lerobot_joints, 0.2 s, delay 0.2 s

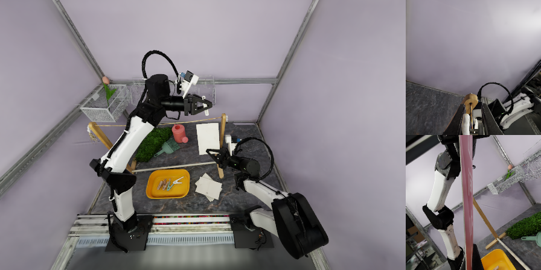R joints 16 73 23 83 -54 64, 243 -92 320, 25 92 31, 83 -4 -55, 2. L joints -34 115 137 -25 58 -21, 344 -88 500, -4 -100 -3, -92 2 39, 18. Camera -49 -63 792, 64 0 -77, -1 -100 0
{"right_j1.pos": 16.2, "right_j2.pos": 72.8, "right_j3.pos": 23.4, "right_j4.pos": 82.8, "right_j5.pos": -54.2, "right_j6.pos": 64.0, "right_grip.pos": 2, "left_j1.pos": -33.8, "left_j2.pos": 114.9, "left_j3.pos": 137.2, "left_j4.pos": -25.2, "left_j5.pos": 58.0, "left_j6.pos": -20.7, "left_grip.pos": 19}

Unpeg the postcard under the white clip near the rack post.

{"right_j1.pos": 16.4, "right_j2.pos": 71.1, "right_j3.pos": 22.8, "right_j4.pos": 80.8, "right_j5.pos": -55.2, "right_j6.pos": 62.9, "right_grip.pos": 0, "left_j1.pos": -34.5, "left_j2.pos": 113.8, "left_j3.pos": 137.3, "left_j4.pos": -27.0, "left_j5.pos": 56.5, "left_j6.pos": -20.5, "left_grip.pos": 4}
